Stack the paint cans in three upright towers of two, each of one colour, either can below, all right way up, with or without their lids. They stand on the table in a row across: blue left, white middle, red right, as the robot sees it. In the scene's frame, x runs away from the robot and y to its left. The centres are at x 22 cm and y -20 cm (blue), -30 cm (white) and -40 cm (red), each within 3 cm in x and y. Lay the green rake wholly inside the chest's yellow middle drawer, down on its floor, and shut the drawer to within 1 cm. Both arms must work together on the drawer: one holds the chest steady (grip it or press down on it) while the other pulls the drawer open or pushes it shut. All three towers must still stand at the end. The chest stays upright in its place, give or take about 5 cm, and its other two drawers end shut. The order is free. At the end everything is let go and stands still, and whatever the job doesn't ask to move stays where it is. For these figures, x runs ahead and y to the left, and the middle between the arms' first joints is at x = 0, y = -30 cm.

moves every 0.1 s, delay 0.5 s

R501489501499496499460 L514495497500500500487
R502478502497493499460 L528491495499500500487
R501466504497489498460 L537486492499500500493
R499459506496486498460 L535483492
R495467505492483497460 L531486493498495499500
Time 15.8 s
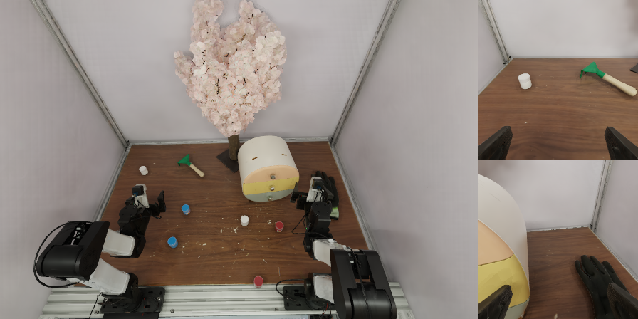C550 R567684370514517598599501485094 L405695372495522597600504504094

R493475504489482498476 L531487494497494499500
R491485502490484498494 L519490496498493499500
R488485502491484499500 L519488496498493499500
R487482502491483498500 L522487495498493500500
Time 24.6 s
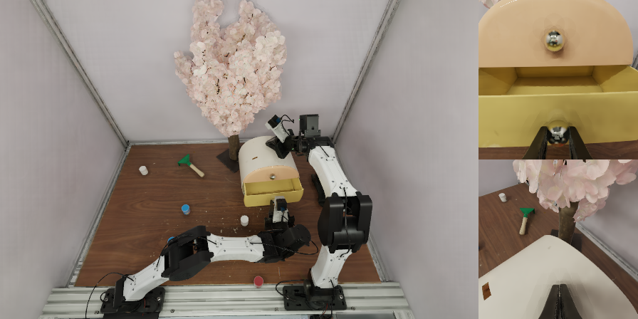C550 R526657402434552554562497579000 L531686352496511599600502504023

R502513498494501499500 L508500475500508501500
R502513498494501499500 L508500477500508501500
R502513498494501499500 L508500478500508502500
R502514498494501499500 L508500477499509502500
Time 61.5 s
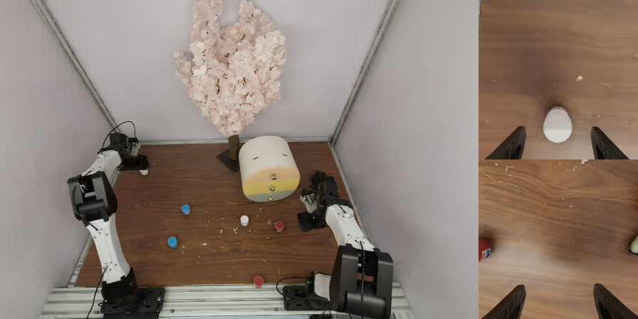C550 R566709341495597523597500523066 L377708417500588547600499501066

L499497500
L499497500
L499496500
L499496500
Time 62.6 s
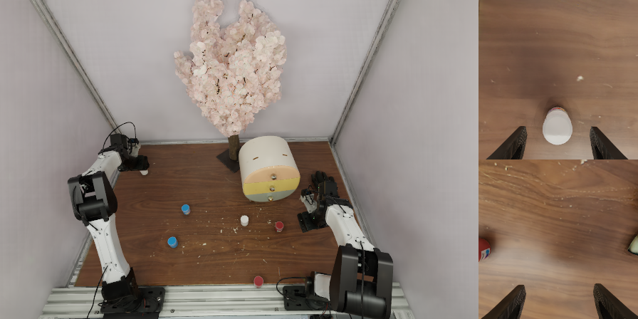C550 R566709341495597523597499523066 L377709418500588548600499501062

L500516500498499500493
L500516500497499500493
L501517499497499500493
L501515498497500500493
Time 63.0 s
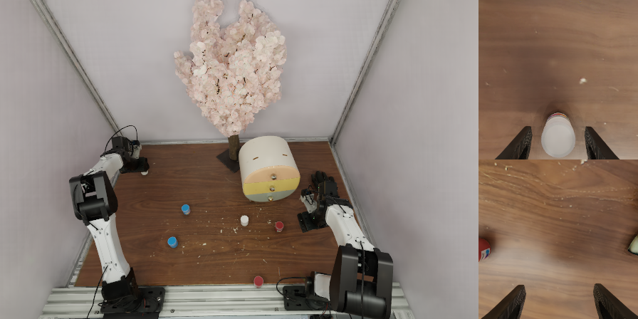C550 R566709341495597523597499523066 L377713418500587549600500501052

L500508499498500500493
L500502500500500500493
L500499501500500500493
L500499501500500500493
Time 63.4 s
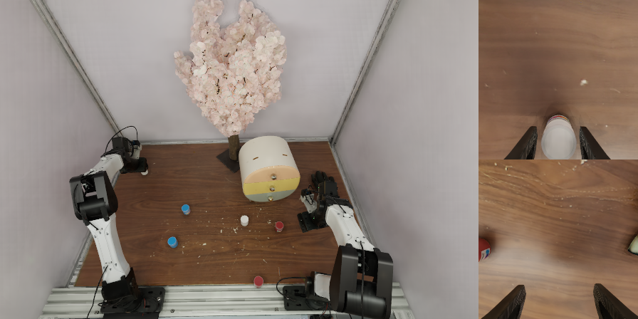C550 R566709341495597523597499523066 L376714418499587549600500501041

L500499500500500500493
L503482498500500500495
L506465495500501500495
L517460486500503500507
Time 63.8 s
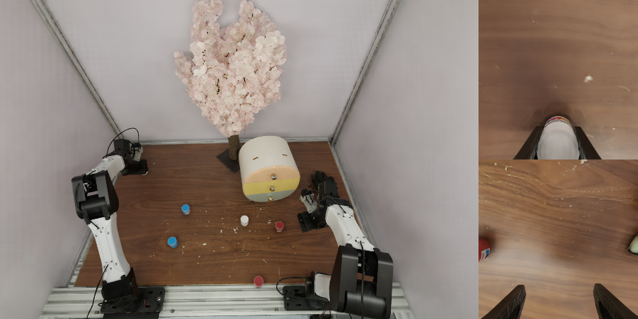C550 R566709341495597523597499523066 L376717418499588547600500502032

L526456480501505500500
L536453476503507500500
L529462483504506500500
L529471482503506500500
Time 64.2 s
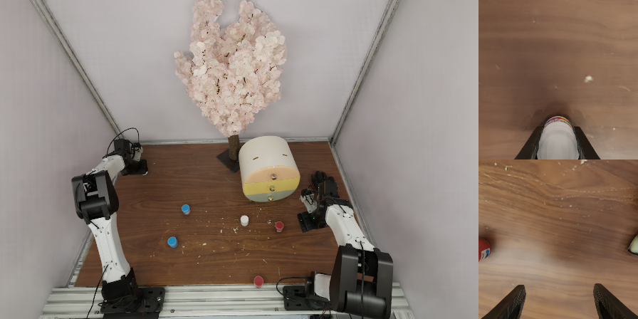C550 R566709341495597523597499523066 L376717417500589546600500502032

L530480479502507500500
L536482474502508500500
L531477483504507500500
L531472487507507501500
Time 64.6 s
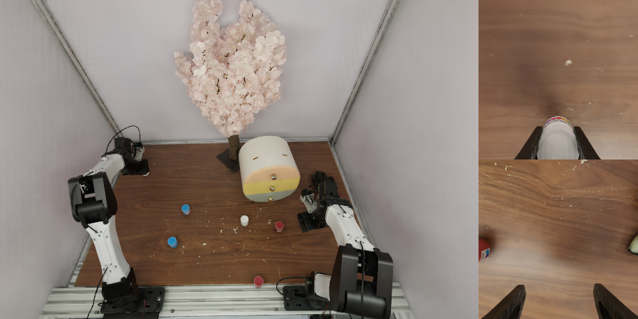C550 R566709341495597523597499523066 L384708411501589545600500497032

L530472486507507501500
L534476478506508500500
L529477484505507500500
L529477485506506500500
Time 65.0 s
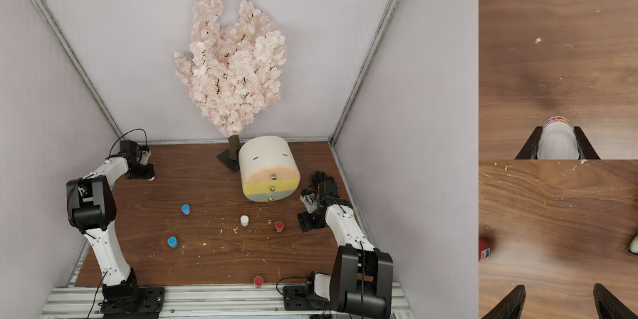C550 R566709341495597523597499523066 L394709403505591541600499491032

L530478483506506500500
L535480476504507500500
L528480483505506500500
L527480484505505500500
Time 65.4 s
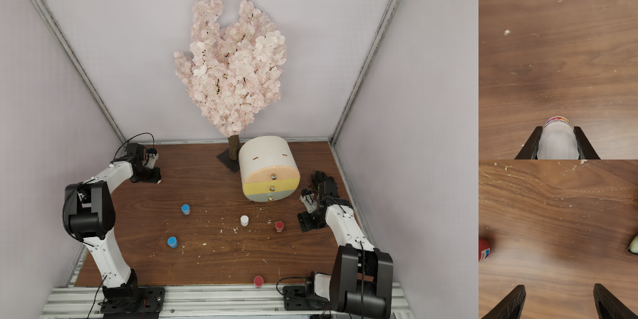C550 R566709341495597523597499523066 L404706396508591542599499484032

L528483480504505499500
L534484475504506499500
L529483481504505499500
L527483482505505499500
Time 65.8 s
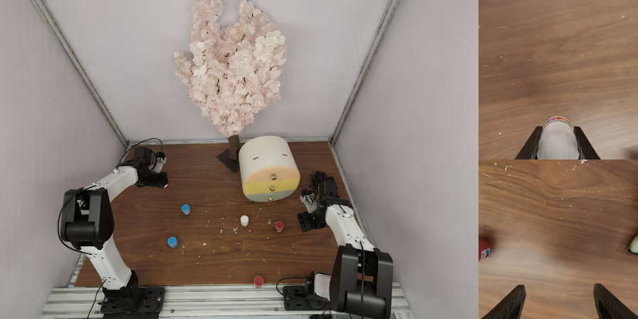C550 R566709341495597523597499523066 L414704390511590542597500476032

L527485481504505499500
L532488474504506499500
L527487480504505499500
L527487480504505499500
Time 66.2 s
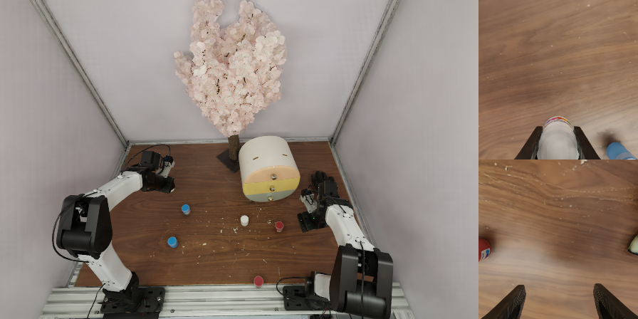C550 R566709341495597523597499523066 L423703383514590541595500469032

L527488481504504499500
L531491475504505499500
L526490480504504498500
L525490481504504498500
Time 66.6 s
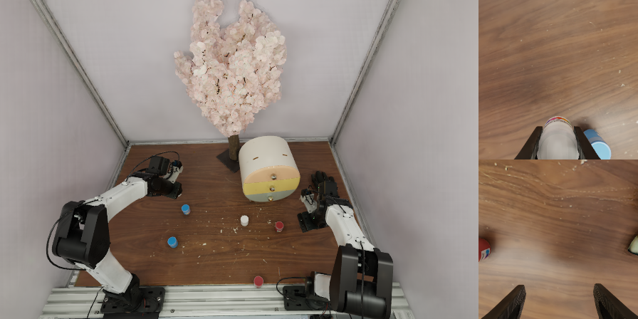C550 R566709341495597523597499523066 L433703376517590540592500461032

L526490481504504498500
L531492476504505498500
L526492480503505498500
L525492481504504498500
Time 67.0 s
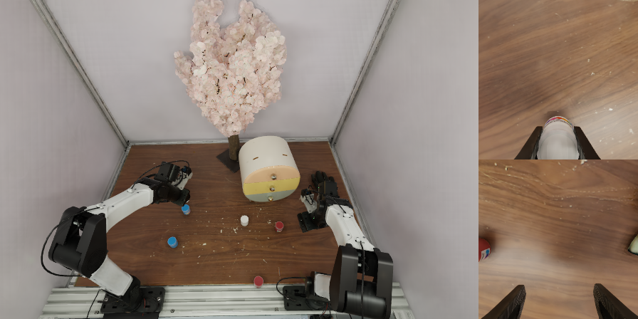C550 R566709341495597523597499523066 L443703368519590539589500455032

L525493480504504498500
L529495475504505498500
L525493480503504497500
L524493482504503497500
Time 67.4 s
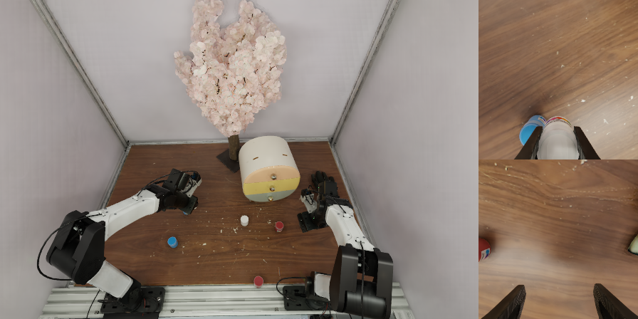C550 R566709341495597523597499523066 L452704361522590537585500448032

L526494481504503497500
L530496476504505497500
L525495480503504497500
L524498483503503497500
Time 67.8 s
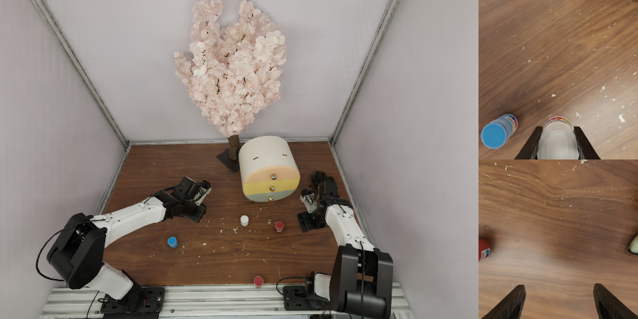C550 R566709341495597523597499523066 L461706353525590535581500442032

L525501482503503498500
L527505479502504499500
L523506480501504499500
L513512489
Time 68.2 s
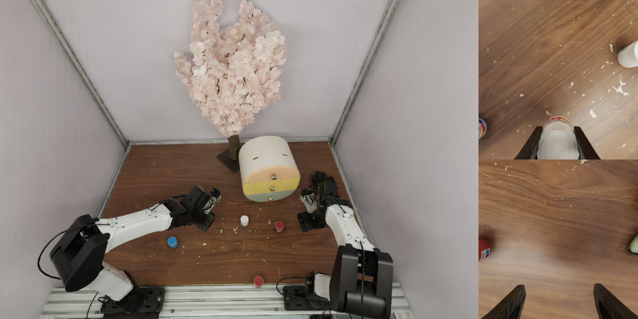C550 R566709341495597523597499523066 L470707346528590534577500436032

L507514496
L505516498502499499500
L506514497
L507509499502500498500
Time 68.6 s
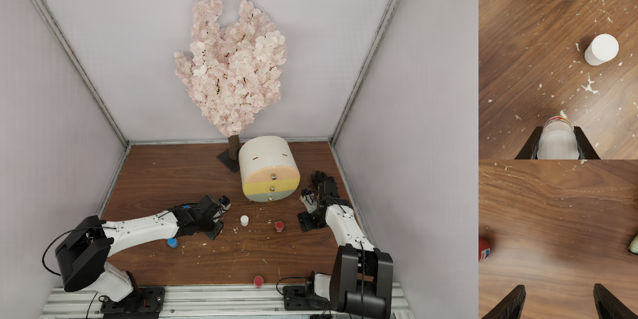C550 R566709341495597523597499523066 L479709339531589533573500431032

L506506500502500497500
L505505500502500498500
L504505499
L505506498
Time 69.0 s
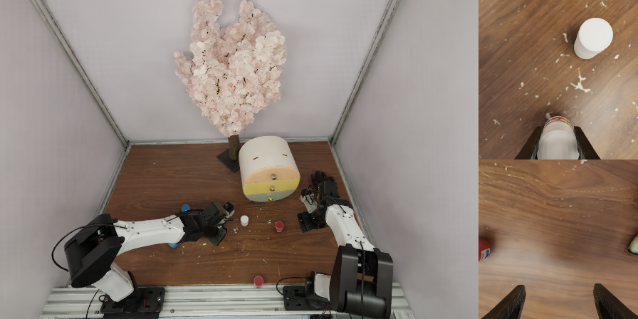C550 R566709341495597523597499523066 L480715337530590533573501431032

L503507497
L501507496
L498507495
L497507495
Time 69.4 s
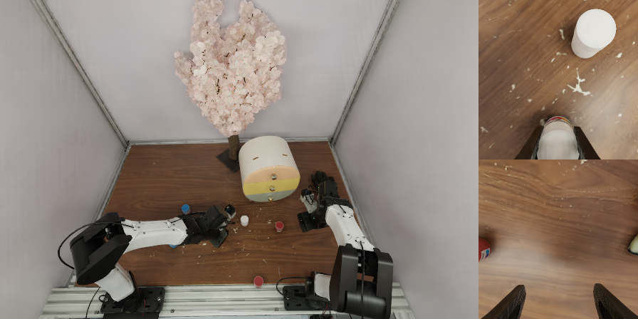C550 R566709341495597523597499523066 L481717337532589534572500431032

L496507495
L496507495
L496507495
L496507495
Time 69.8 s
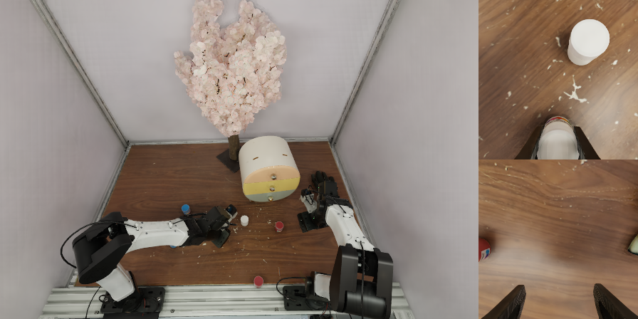C550 R566709341495597523597499523066 L483717338533587536572501431032

L496507494
L496507494
L496507494
L496507494498501502500
L496507494498501502500
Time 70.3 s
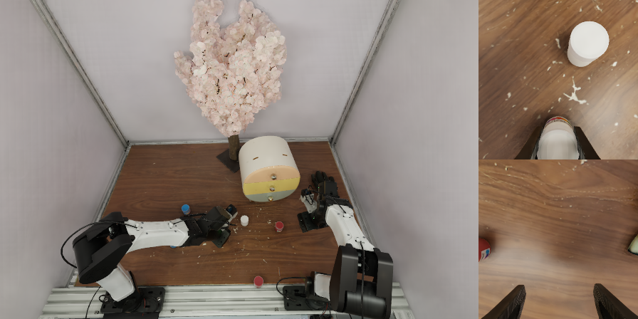C550 R566709341495597523597499523066 L483717338534587536573501431032

L495507494498501502500
L495507494497501502535
L495507494497501502535
L498503496498501501519
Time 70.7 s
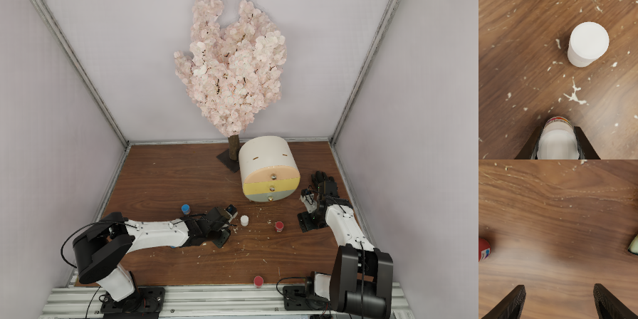C550 R566709341495597523597499523066 L483717338534587537573501431032

L502495500
L502495500
L502495501
L498482497
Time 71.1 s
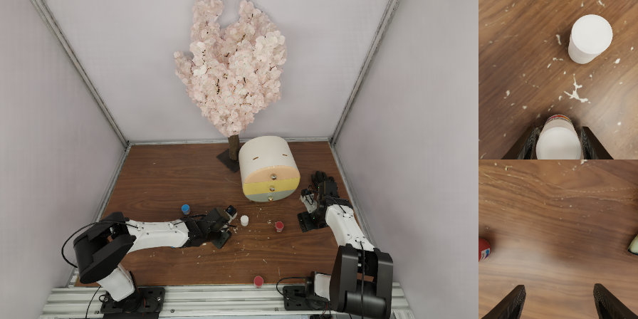C550 R566709341495597523597499523066 L482720337531588535573501431066

L495469493
L502459499499505501500
L513454506498508503500
L526468518496513506500
L530486522494516510500
L516505514494513511500
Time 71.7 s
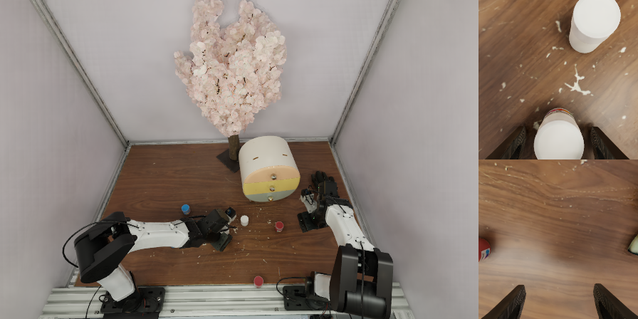C550 R566709341495597523597499523066 L480718335531589533572501431066

L511510512494513511500
L511504511494513509500
L520498519496512507500
L514497516498509504500
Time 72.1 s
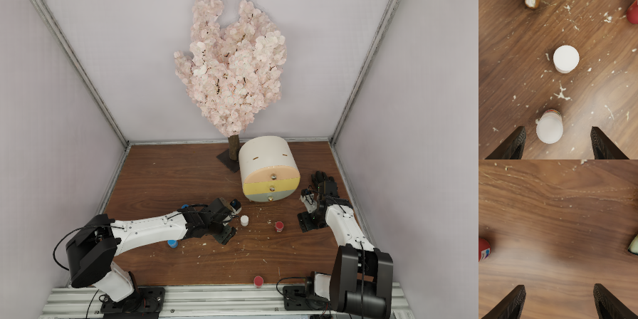C550 R566709341495597523597499523066 L490705339533590529565500424066

L508500511497508505500
L505501509497507505500
L509500512498507504500
L507501511498506503500
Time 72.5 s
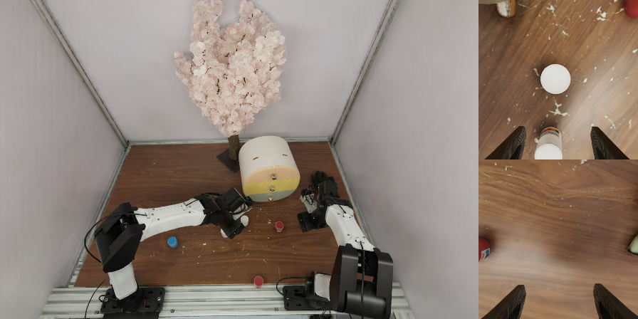C550 R566709341495597523597499523066 L496708343527595519555501417066

L505500510498505503500
L506500511498504503500
L506500511499504502500
L506500511499504502500
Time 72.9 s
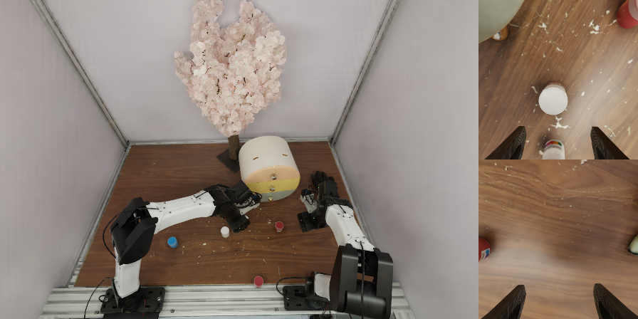C550 R566709341495597523597499523066 L499708345524596514549501413066

L503501509499503502500
L502500508
L499500507
L499500506
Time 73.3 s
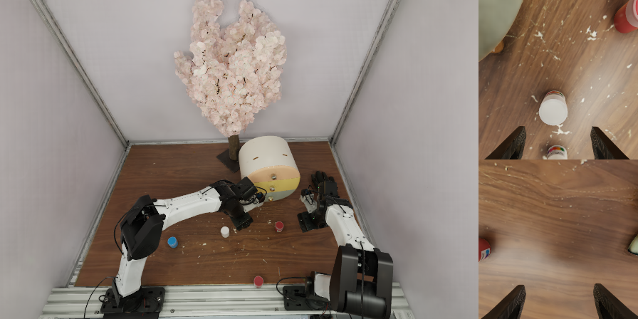C550 R566709341495597523597499523066 L502708347522597511545500411066

L500500507
L501500508
L501500507
L501500504
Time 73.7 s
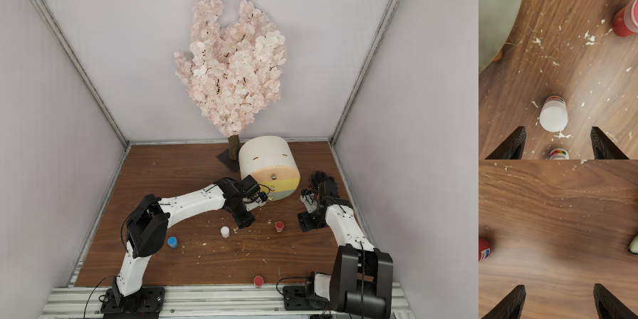C550 R566709341495597523597499523066 L502708347520597510543500410066

hold
hold
hold
L503514501500501499495
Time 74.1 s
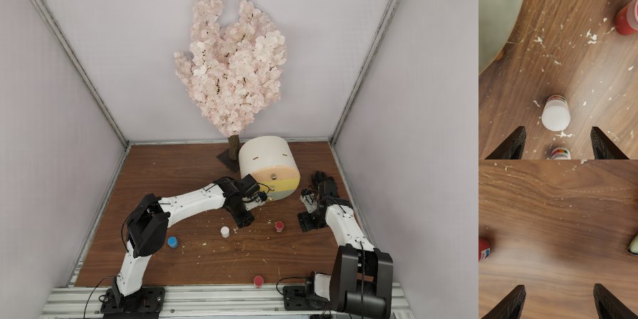C550 R566709341495597523597499523066 L502708349520597510543500410066

L506528502500501499495
L505532502500500500493
L501531500499500501493
L499519499500500500493
L500508499501500499493
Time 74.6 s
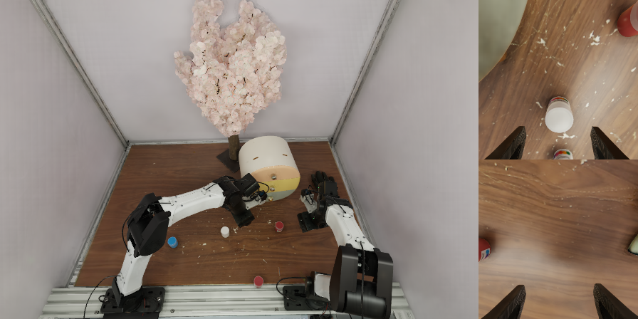C550 R566709341495597523597499523066 L502708349521597510543500410064

L499504499501500499493
L499503498500500500493
L498503498500500500493
L497503497500500500493
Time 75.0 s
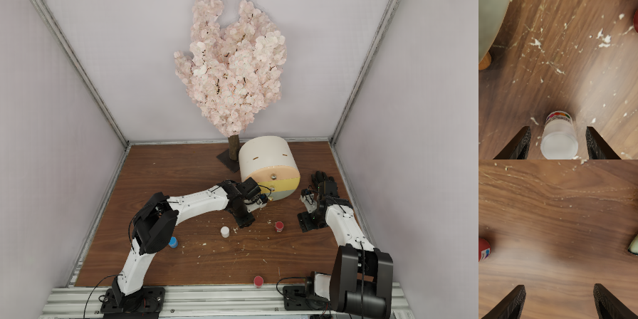C550 R566709341495597523597499523066 L504716350520598509543499409054

L497503497500500500493
L499500498500500500493
L501495500501500499493
L502494501501500499493
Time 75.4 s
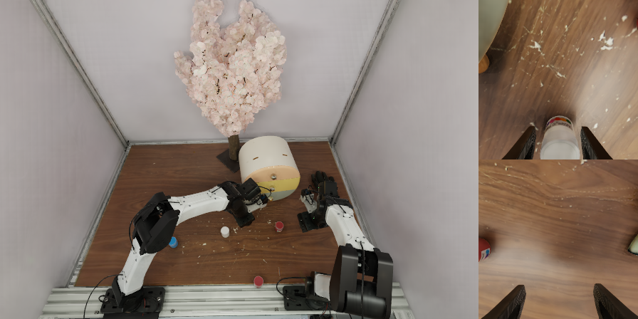C550 R566709341495597523597499523066 L504717350521597510543500409044

L502495501501500499493
L502495501501500499493
L501481501501500499495
L501466501501500499495
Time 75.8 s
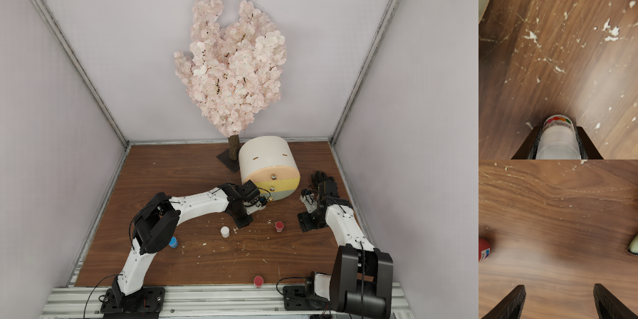C550 R566709341495597523597499523066 L503719349520598509543499409033

L497449499501500499507
L495435497
L481447488
L468465480
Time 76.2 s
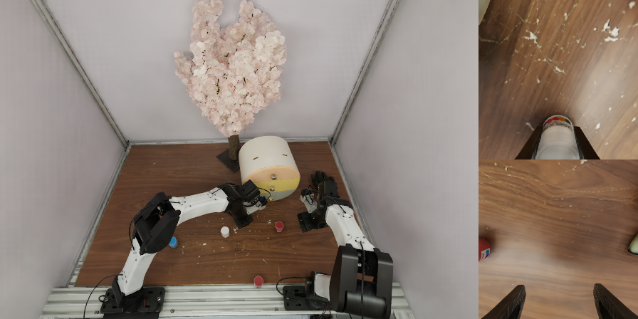C550 R566709341495597523597499523066 L503719349520598509543499409031

L464485478498499503500
L461501476497499504500
L465508480498499503500
L466509482
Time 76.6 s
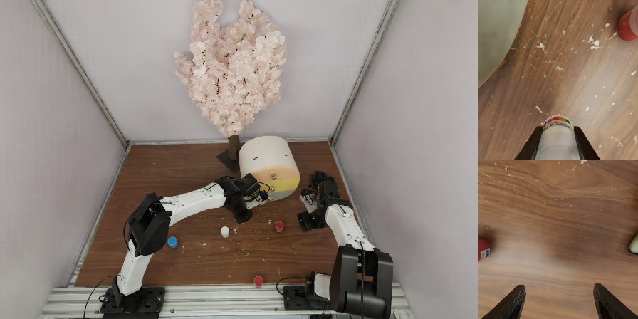C550 R566709341495597523597499523066 L503703349523597511542500409031

L480502492
L491505499
L497510502
L496516500
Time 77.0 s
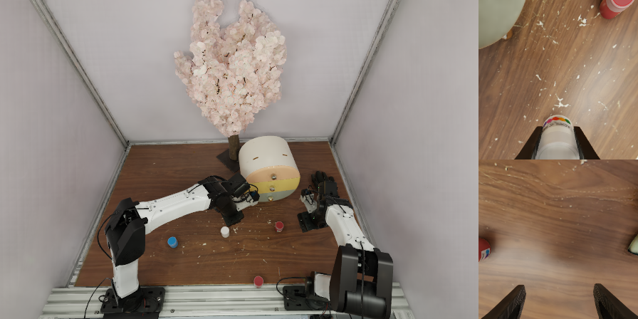C550 R566709341495597523597499523066 L491700341520598509543500410031

L496515500
L498511502
L498509502
L498508502
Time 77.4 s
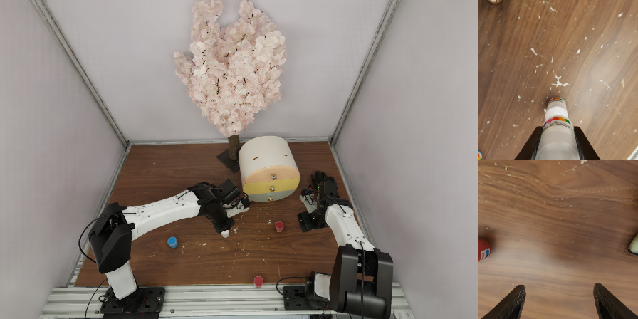C550 R566709341495597523597499523066 L486702338520598509543500410032

L497508501
L497508501
L498505502
L499502502
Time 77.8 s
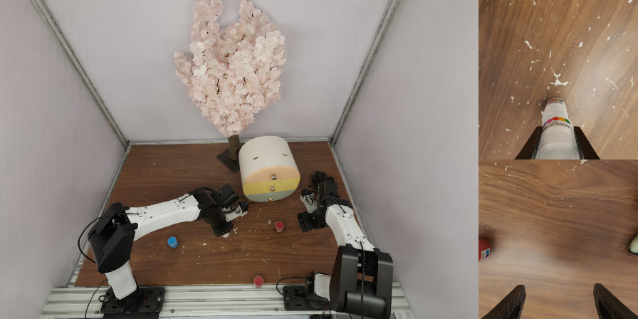C550 R566709341495597523597499523066 L484707337520598509543500410032

L499500502
L498500502
L498500501
L498500501
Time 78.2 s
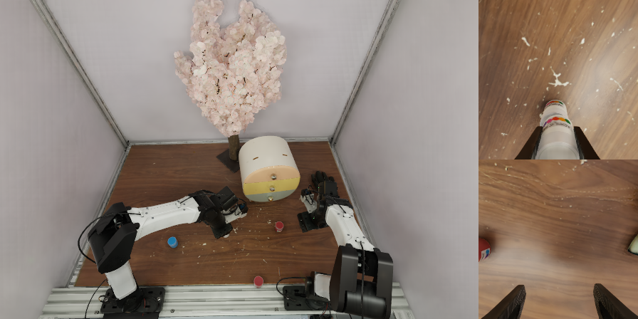C550 R566709341495597523597499523066 L484709336520598509543500410032

L498500501
hold
hold
hold
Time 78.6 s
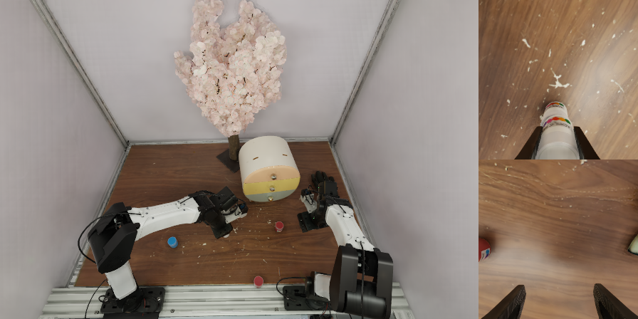C550 R566709341495597523597499523066 L484709337521597510543500410032

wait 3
R489499500500494500500 L500500499500500500535
R477498499500488500500 L500500499500500500535
R466498499500483500500 L499486499500500500519
R462497498499482500500 L499471499
R472498497499486500500 L499469499
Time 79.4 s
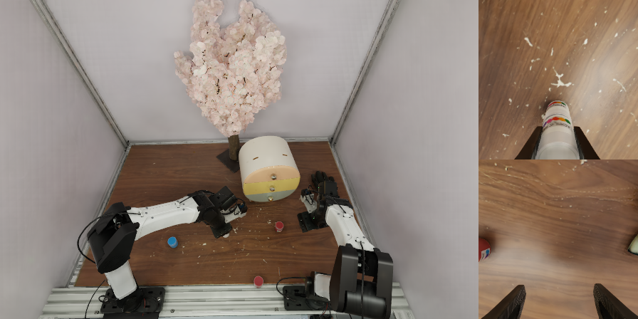C550 R566709341495597523597499523066 L484709337521597510543500410032

R473499497499487500500 L486472499500494499500
R472499498499487500500 L470483495499489500500
R470499499499486500500 L461492492498487502500
R469500500499487500500 L457502491497484503500
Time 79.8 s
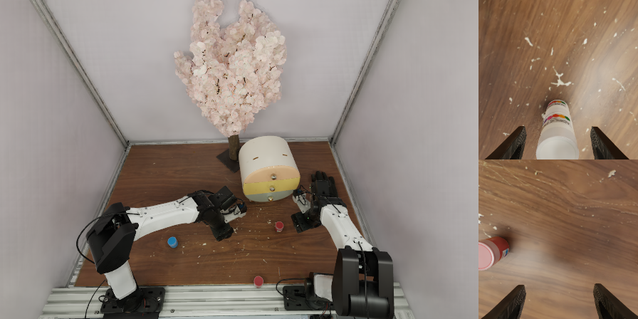C550 R557708341492597523592499538066 L483708337520597509543500410066

R469503501498487500500 L458510492497483503500
R466504501498487500500 L455515493498481503500
R478503503499492500500 L455514496499481502500
R489501504500497500500 L457511498501480501500
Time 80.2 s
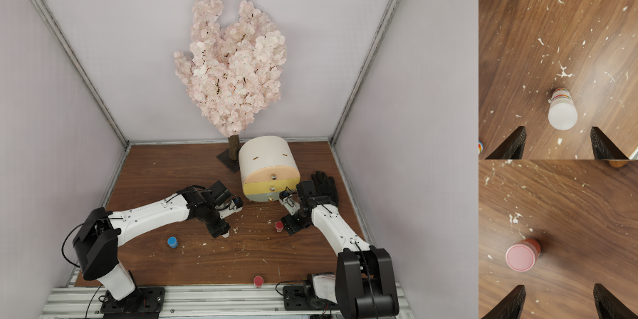C550 R547708341488597521585499553066 L477699336523597513549500413066

R498501504 L458510499502480500500
R500501503 L458510499501481501500
R501501503 L458511499501481501500
R501501503 L460510499501482501500
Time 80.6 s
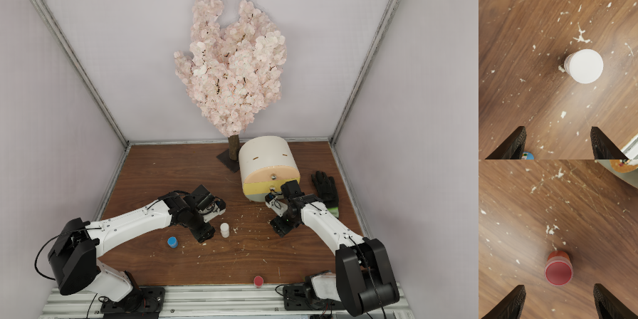C550 R537709340485597517575500566066 L463702332519597512562498421066

R501501503 L471509499501487502500
R500500502 L476507500500489502500
L479507501500490502500
L478508499500490502500
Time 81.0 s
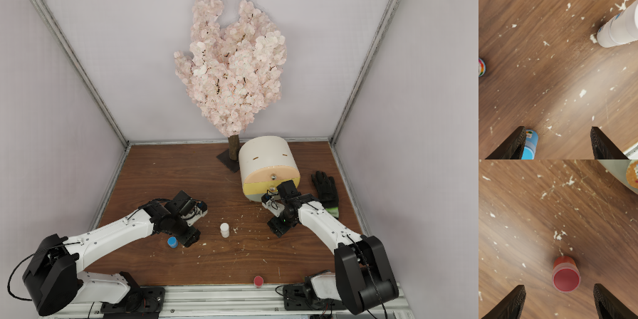C550 R536708340485597518575499566066 L448705330517597516575498434066

L480506499500491502500
L484505500500492502500
L486505500499493502500
L488505499499494502500
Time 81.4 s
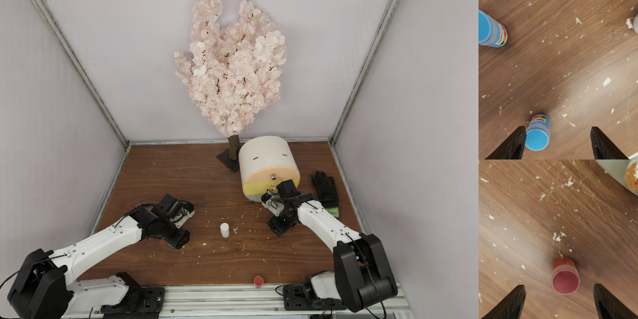C550 R536709341485597518576500565066 L440707330515597519582498443066

L488505499499494502500
L488505499499495502500
L488505499499495502500
L491504499499496502500
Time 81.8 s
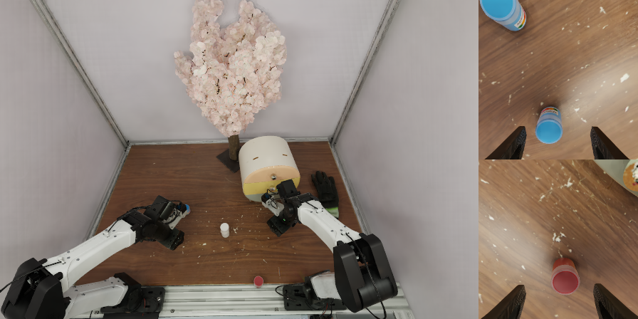C550 R536709341485597518576500565066 L435708329514597520586498449066

L495503499499497502500
L497503499
L497503499
L497503499
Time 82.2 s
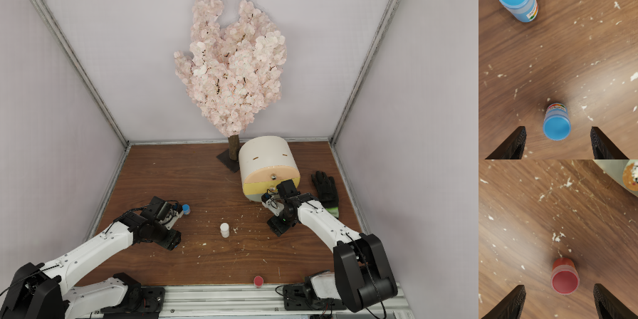C550 R536709341485597518576500565066 L432708329513597521588498453066

L497503499
L497503499
L498503499
L498503499
L499502499
hold
